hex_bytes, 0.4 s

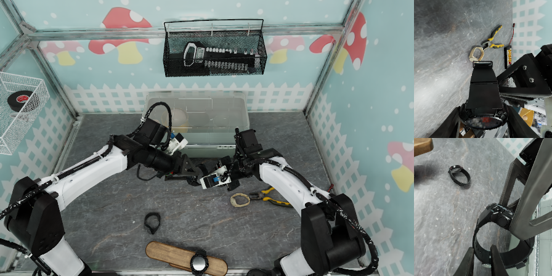R 3 714 395, -79 61 4, -35 -50 79, 19. L -56 692 402, 76 65 -3, 64 -75 -18, 52. Camera 886, 0 78 62, 100 0 0

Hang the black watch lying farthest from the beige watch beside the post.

85A7C87E18AC769B10CD06976F66C79B37F0B0381F
